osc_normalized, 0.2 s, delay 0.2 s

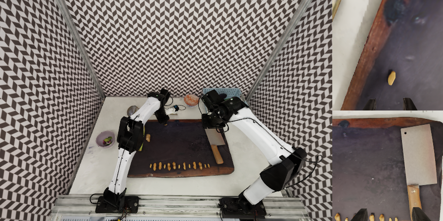R 326 -141 233, 34 1 -94, 4 -100 0, 50. L 454 93 80, 11 -14 -98, -89 -45 -3, 29. Camera -101 74 865, 63 0 -77, 1 -100 1

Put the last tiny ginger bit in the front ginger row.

[0.000, 0.000, 0.000, 0.000, 0.000, 0.000, -0.04, -0.002, -0.001, 0.001, -0.003, -0.006, -0.002, 0.41]
